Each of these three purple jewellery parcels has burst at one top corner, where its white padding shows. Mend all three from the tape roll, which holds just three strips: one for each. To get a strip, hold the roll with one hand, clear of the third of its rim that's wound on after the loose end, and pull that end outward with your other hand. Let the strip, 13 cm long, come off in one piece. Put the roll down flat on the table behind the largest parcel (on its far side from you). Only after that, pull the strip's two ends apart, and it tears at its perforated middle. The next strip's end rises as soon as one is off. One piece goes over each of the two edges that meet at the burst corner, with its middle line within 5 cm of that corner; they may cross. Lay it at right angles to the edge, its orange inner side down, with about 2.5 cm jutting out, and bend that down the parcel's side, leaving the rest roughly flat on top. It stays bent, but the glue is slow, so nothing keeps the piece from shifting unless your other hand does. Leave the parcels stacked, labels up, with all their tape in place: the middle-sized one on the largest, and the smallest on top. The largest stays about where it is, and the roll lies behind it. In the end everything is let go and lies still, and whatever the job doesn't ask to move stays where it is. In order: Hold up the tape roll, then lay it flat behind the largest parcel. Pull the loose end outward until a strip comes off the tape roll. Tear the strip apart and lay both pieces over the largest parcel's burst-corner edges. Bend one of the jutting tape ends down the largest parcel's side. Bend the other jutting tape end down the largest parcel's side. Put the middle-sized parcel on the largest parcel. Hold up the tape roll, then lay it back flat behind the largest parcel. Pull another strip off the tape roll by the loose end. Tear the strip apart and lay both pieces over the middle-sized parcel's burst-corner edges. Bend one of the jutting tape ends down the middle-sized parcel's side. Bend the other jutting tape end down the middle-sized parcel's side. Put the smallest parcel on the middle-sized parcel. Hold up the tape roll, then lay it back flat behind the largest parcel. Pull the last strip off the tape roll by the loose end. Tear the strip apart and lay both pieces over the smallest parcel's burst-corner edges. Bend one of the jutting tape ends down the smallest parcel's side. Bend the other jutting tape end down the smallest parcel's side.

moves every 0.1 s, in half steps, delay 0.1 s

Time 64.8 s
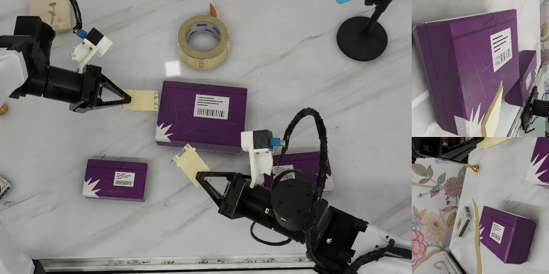C569 R497675302418528550541589519002 L465682341587549499548414482002

R450470567488566541500 L499506478471498494500
R459480563487566540500 L501502474478498494500
R466490558487564540500 L501504477482498496500
R473498555487564540500 L502506479482498496500
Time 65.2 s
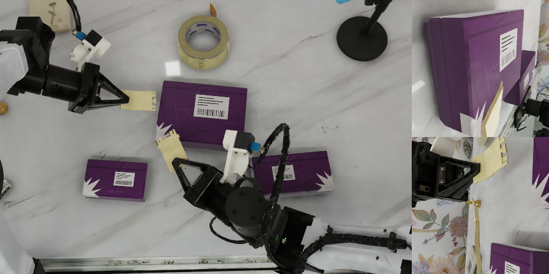C569 R487677309430524568534594502001 L465683341588548496548413489002

R479506553487562540500 L502506479482498496500
R486510548487560540500 L500506480485498496500
R492510543489556538500 L501508484486500498500
R499504533493546530500 L499508488490500500500
